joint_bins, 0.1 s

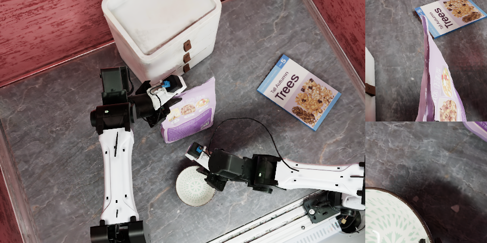R joints 54 98 53 -8 -1 18, 244 35 58, 34 49 -80, 63 -75 -19, 8. L joints -17 121 113 -56 52 60, 426 37 214, 3 -83 -55, -100 -2 -2, 11. Camera 177 136 1018, 22 -11 -97, -40 -91 1

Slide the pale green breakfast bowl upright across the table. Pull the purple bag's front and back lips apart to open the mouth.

129 130 129 129 128 128 0 128 132 133 123 129 132 0
